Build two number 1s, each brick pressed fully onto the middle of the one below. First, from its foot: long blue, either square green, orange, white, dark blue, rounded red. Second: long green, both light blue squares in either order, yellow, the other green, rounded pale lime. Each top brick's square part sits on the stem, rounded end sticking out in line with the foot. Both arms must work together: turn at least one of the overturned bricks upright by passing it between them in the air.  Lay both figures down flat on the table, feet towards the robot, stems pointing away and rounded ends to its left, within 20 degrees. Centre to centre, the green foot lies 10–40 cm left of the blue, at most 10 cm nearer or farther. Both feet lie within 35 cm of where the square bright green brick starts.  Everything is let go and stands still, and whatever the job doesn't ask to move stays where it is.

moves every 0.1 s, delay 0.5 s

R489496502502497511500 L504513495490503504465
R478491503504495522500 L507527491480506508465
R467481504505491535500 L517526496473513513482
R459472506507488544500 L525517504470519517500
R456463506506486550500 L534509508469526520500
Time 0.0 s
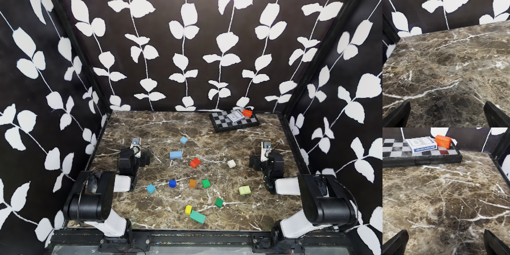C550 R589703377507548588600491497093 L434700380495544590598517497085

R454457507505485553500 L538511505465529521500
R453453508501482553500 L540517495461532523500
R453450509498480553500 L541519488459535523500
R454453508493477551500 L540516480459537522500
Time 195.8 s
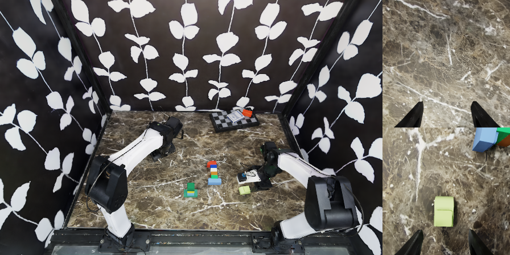C550 R569707336466594494483500599057 L464687365478594526583504556060

hold
hold
hold
hold
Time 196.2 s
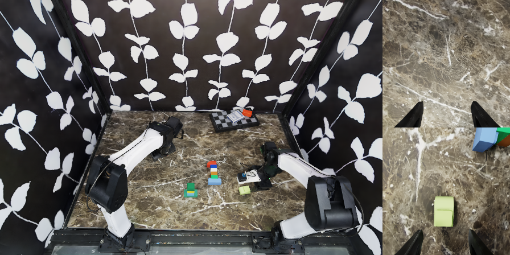C550 R569707336466594494483500599057 L465687366478594526583504555060

R499507505503502500500
R497514510506503500500
R496523506504503500500
R496529499501502500500
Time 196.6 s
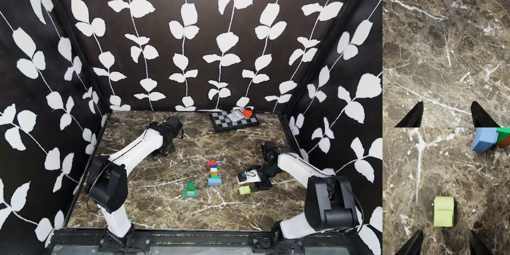C550 R569707336466594494483500599057 L465687366478594526584504555060

R495527496499501500500
R496523495
R496517496499500500500
R497513495
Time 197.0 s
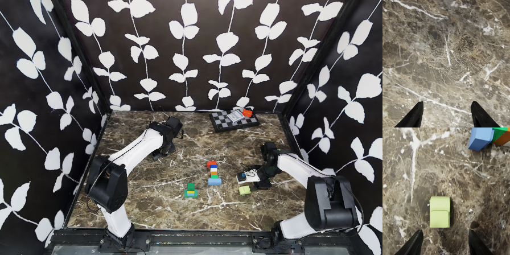C550 R569711338466594498485497599057 L465687366479594526584504555060

R498508497
R499505496
R499504497
R499503496
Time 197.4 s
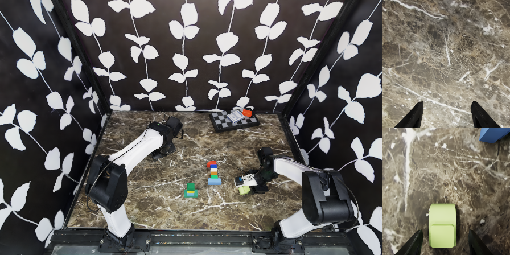C550 R568717336466594496485499599057 L465687366479594526584504555060

R499503496
R499503495
R499503496498500500460
R499502498499500500460
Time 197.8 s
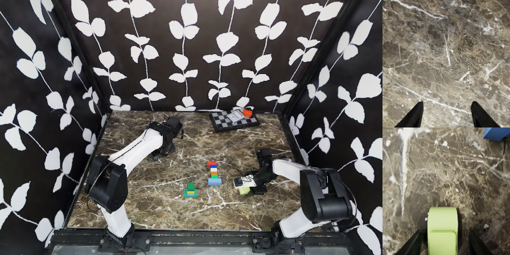C550 R567718336466594496485498599057 L465687366479594526584504555060

R500501499499500500461
R500500500499500500470
R500500500500500500470
R500500500500500500470
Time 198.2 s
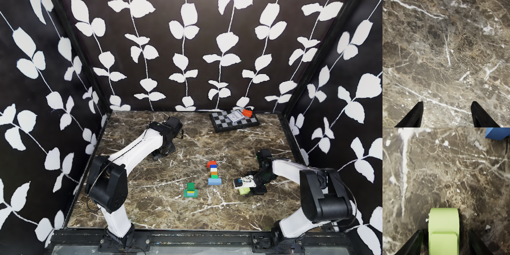C550 R567719335466594496485499599039 L465687366479594526584504555060

hold
hold
hold
hold
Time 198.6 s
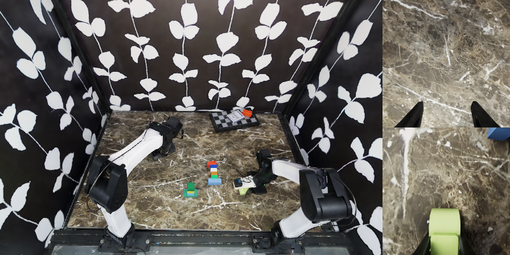C550 R567719335466594495486500599030 L465687366479594526584504555060

R501490491495503499490
R502479482489505498490
R485464490492510498490
R468450504499513498490
R448447508503512498490
R439451505503512498490
R435458499500512497490
R435461499500512497490
R434463502501513497490
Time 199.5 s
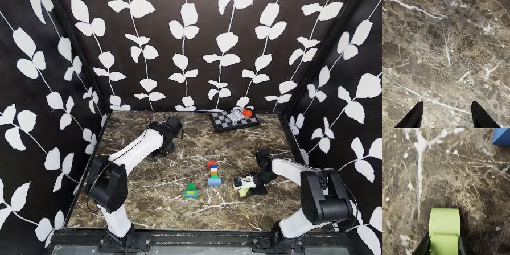C550 R562712333467594491490506599030 L465687366479594526584504555060

R433467503501513497490
R432471503501512497490
R431472504502511498490
R435479508505508502490
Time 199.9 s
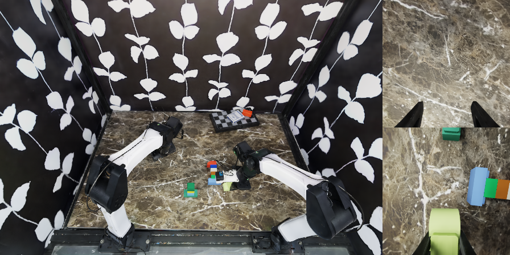C550 R539698332466594494491503600030 L465687366479594526584504555060

R440487511507504505490
R467501510505504503490
R487510509503503500490
R497506509503503500490
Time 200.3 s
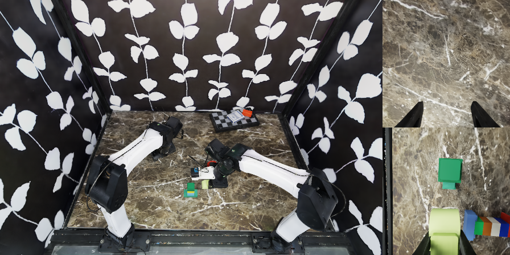C550 R514689330468594495496504600030 L465687366479594526584504555060

R499502508504502501490
R499500509504502501490
R499499509504502501490
R499497509504502501490
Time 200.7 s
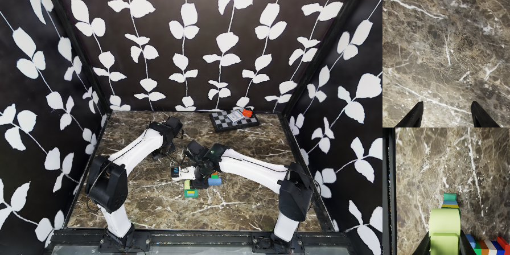C550 R500690329467594496497503600030 L465687366479594526584504555060

R499498509504502501490
R499497508504501501490
R499498505
R499498503
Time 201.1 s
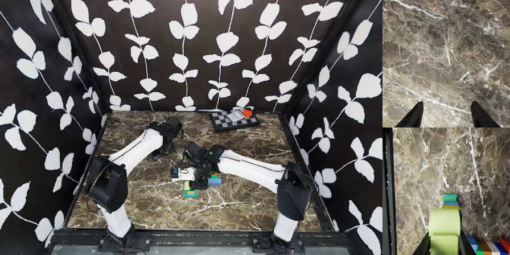C550 R501691329468595495498504600030 L465687366479594526584504555060

R500498501
hold
hold
hold
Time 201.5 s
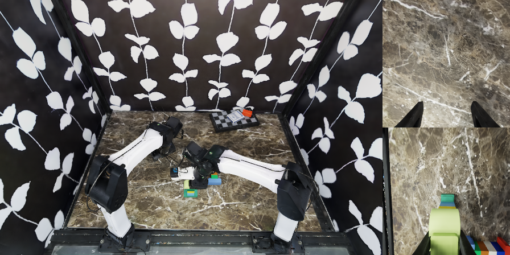C550 R500691331468595499499501600030 L465687366479594526584504555060

hold
hold
hold
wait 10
R500503500
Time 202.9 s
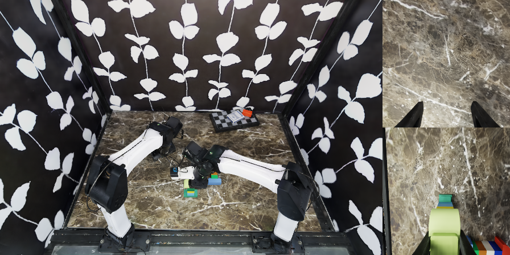C550 R500691331467594500499500600031 L465687366479594526584504555060

R499506500500501501490
R499508500
R498505501
R496500502
R496498502
R496498502
R497498502
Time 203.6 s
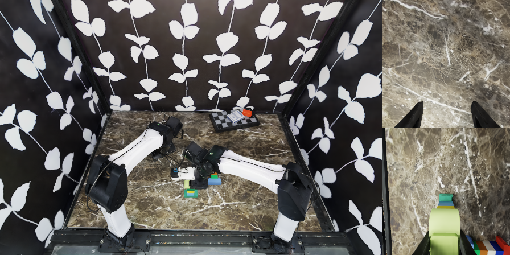C550 R501693331468595499499501600031 L465687366479594526584504555060

R497499501
R497499501
R498499501
hold
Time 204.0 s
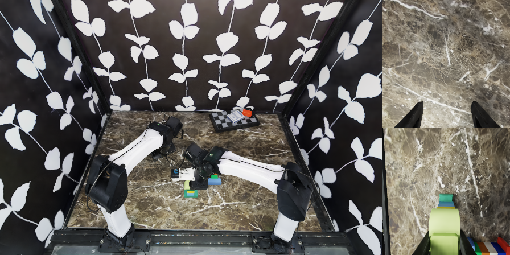C550 R501693331467595499499500600031 L465687366479594526584504555060

hold
hold
R500505500499500499490
R500511499498500498490
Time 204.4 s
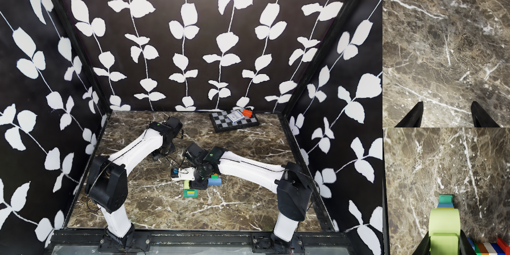C550 R500693331467594500500500600031 L465687366479594526584504555060

R500514499498500497490
R501517499497500496490
R502520498496500495490
R503523498496500494490
R506525496495500493490
R508526495495500492490
R509526495495500492490
R511527494495500491490
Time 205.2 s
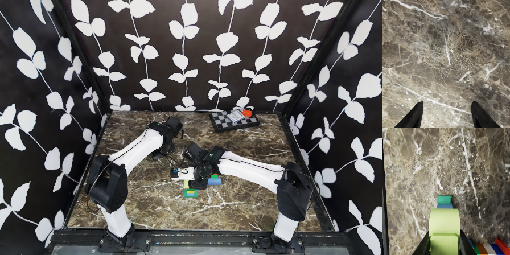C550 R500693331467594500500500600031 L465687366479594526584504555060

R514528493494500490490
R516529492494500489490
R516529492494500489490
R518530491494500488490
R521530491494501486490
R520528491494501487490
R519527491494500487490
R519527491494500487490
R519527491494500487490
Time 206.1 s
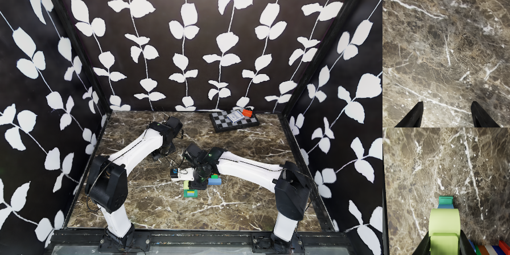C550 R500695331467594499500501600031 L465687366479594526584504555060

R519527491494500487490
R519527491494500487490
R519526491494500488490
R518526490494500488490
R514519493495500491490
R509512495497500494490
R504505498498500497490
R500498500500500500490
R500499501500500499531
R501499501500500499531
R501499501500500499526
R499499502
R498498502
R498498503
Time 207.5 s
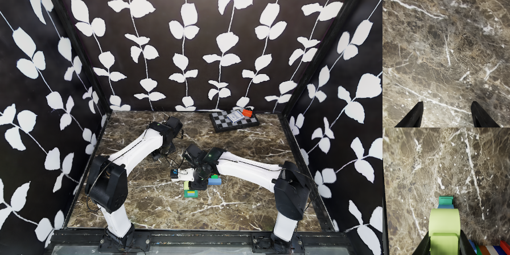C550 R500695331468595499500501600034 L465687366479594526584504555060

R498498503
R507491497499500497500
R517484491496500493500
R520462497498502496500
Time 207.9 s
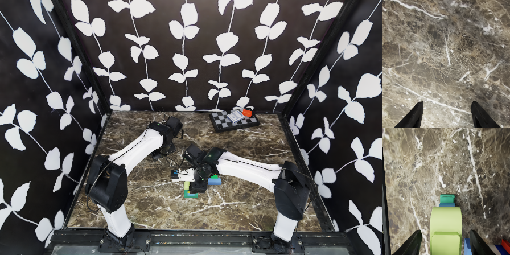C550 R501695330469595498500502600060 L465687366479594526584504555060

R521443505500504500500
R538443519503512504500 L493499496503500502500
R556451528504518505500 L487498492506500504500
R573470528502522502500 L478499473510500509500
R577487526499523499500 L474498459514501513500
R567497520498520498500 L479502442518503515500
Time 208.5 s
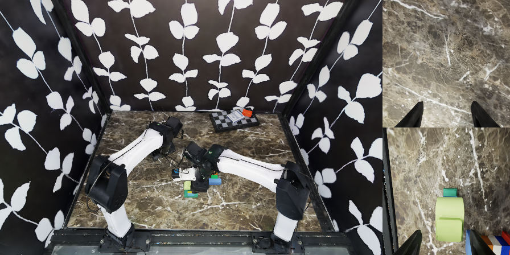C550 R504689330473596496502505600060 L465687366479594526584504555060

R557499517498518499500 L487505435521504516500
R540498510499512500500 L498508442523505513500
R527497506500508501500 L505508452525505510500
R513498499 L512507464526505506500
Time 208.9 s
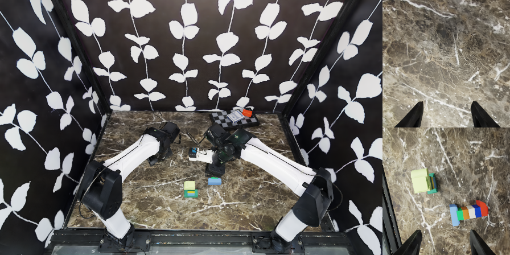C550 R524674343468594508526500597060 L459689357473592530584507554060

R506499496 L515506468526505504500
R502499494 L524504473528507501500
R501499494 L532505476530509499500
R500499494 L549507479531516498500
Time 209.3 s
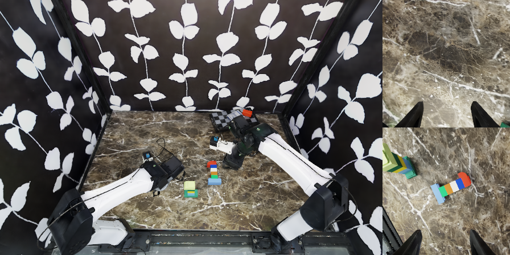C550 R540674350472595513544501590060 L459693333467580549590510543060

R500499494 L562508482533521497500
R500498495 L576510490530523496500
R499498497 L588510496526523494500
R499500498 L572506508518516493500
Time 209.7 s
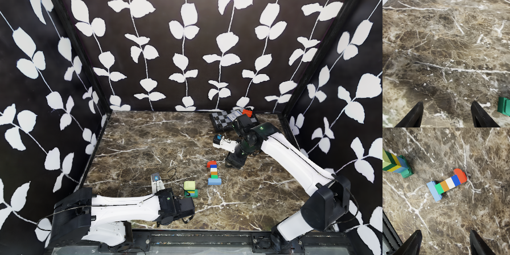C550 R541674350472595513545501589060 L470697321475566571596505529060

R499501499 L551503516512510496500
R499501499 L525500519508504499500
L510500519506501502500
L503501511505501504500
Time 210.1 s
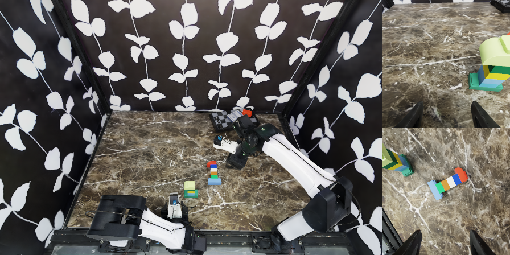C550 R542673349471595513544501590060 L489704315493544589600504506060

L500501506504501505500
L500500503504501505500
L499500503504501505500
L499500503504501504500
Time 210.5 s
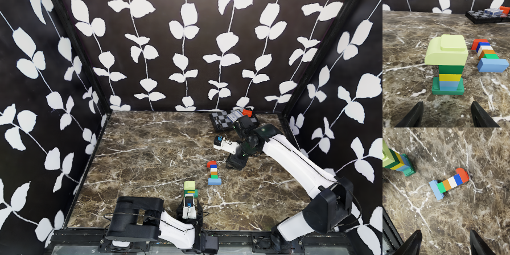C550 R541674349471595513544502590060 L501705320501538592600496500060

L499500503504500504500
L498500502503500503500
L498500501502500503500
L499498501
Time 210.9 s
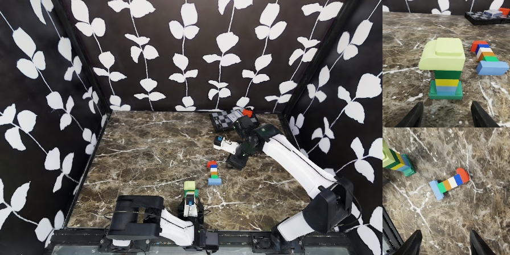C550 R541674349471595513544502590060 L501706320502538593600497499060

hold
hold
hold
hold
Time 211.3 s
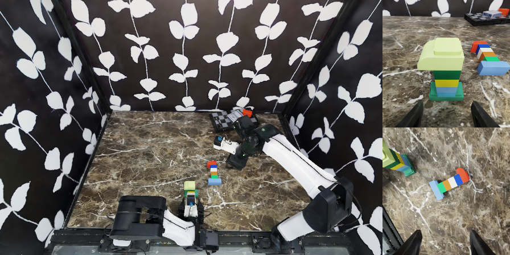C550 R541674349471595513544502590060 L501706321501535594600500499060

hold
hold
hold
L506501503500501498500
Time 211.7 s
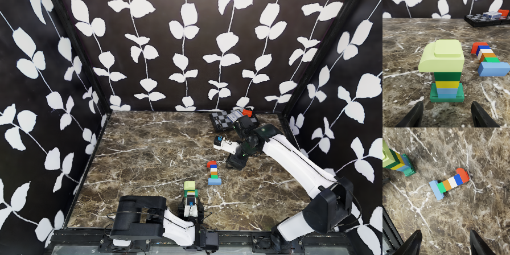C550 R541674349471595513544502590060 L501706321501534594600501499060

L511503508500502497500
L510504512500502497500
L507505515500501497500
L505505515500501497500
L506504515500502496500
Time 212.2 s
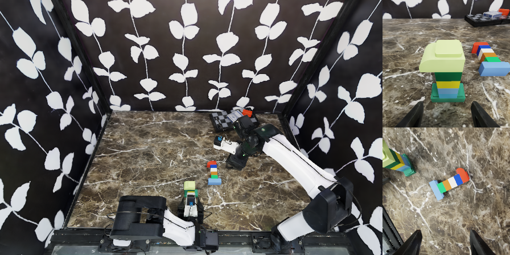C550 R541674349471595513544502590060 L501706321500534594600502499060

L505504514499502496500
L505504513499502496500
L505503511499501496500
L505504509498501496500
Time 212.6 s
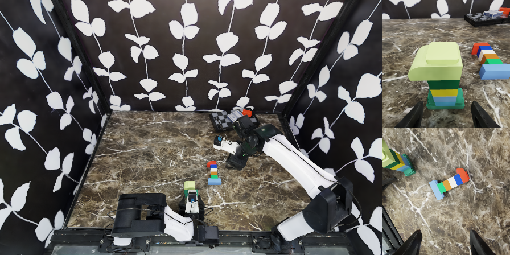C550 R541674349471595513544502590060 L502707326500534594600503499060

L503505506498501496500
L501507504497501497500
L501507501497502497500
L502507500497502497500
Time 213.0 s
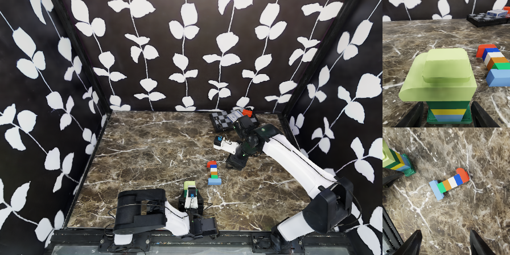C550 R541674349471595513544502590060 L501708332498533594600504500060

L503506499497502497500
L504506498497502496500
L503506498497502496500
L503506498497501496500
